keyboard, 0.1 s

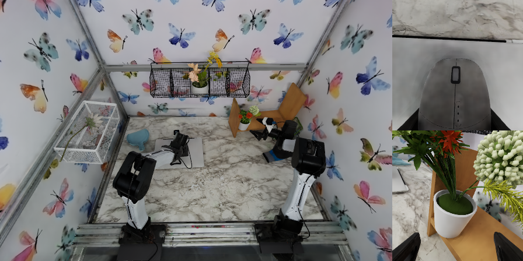R 358 749 664, -79 10 60, 57 -24 79, 88. L -100 827 544, 0 78 62, 100 -4 6, 62. Camera 884, 0 77 64, 100 0 0

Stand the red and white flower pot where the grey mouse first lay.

L> x10
